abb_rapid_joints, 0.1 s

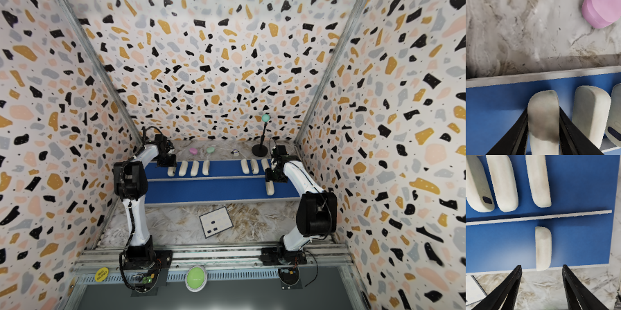R joints 3 92 72 -56 1 5, 337 -294 125, 26 -1 -96, -6 -100 -1, 59. L joints 1 130 106 -52 7 1, 494 294 52, 25 -13 -96, -4 -99 12, 36. Camera -139 -40 873, 66 -4 -75, -3 -100 3
T_ROB_R: MoveAbsJ [3.1,92.4,72.2,-56.2,1.1,5.3], vmax, fine, tool0;
T_ROB_R: g_MoveTo 58.6;
T_ROB_L: MoveAbsJ [1.0,129.6,105.8,-52.5,6.6,1.4], vmax, fine, tool0;
T_ROB_L: g_MoveTo 35.9;

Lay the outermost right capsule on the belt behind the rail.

T_ROB_R: MoveAbsJ [3.0,92.8,72.4,-56.3,1.0,5.2], vmax, fine, tool0;
T_ROB_R: g_MoveTo 58.9;
T_ROB_L: MoveAbsJ [0.7,129.8,105.8,-53.3,7.0,0.9], vmax, fine, tool0;
T_ROB_L: g_MoveTo 19.5;
